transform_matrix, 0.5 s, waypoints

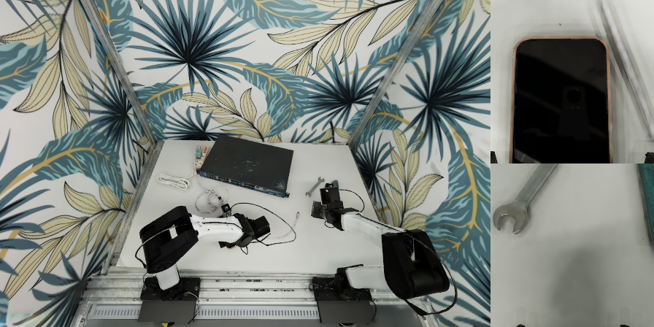R 303 -300 42, 54 -17 -83, -22 -97 5, 57. L 207 99 37, 46 24 -85, 45 -89 0, 92. Camera -110 59 875, 63 -2 -78, 0 -100 2
right matrix: 0.815 -0.218 0.537 0.303 -0.151 -0.975 -0.166 -0.300 0.559 0.054 -0.827 0.042; gripper: 0.057
left matrix: 0.762 0.455 0.462 0.207 0.388 -0.891 0.237 0.099 0.519 -0.001 -0.855 0.037; gripper: 0.092

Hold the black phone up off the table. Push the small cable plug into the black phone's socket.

right matrix: 0.652 -0.321 0.687 0.279 -0.210 -0.947 -0.242 -0.237 0.729 0.014 -0.685 0.061; gripper: 0.043
left matrix: 0.722 0.466 0.512 0.208 0.372 -0.885 0.280 0.108 0.584 -0.011 -0.812 0.025
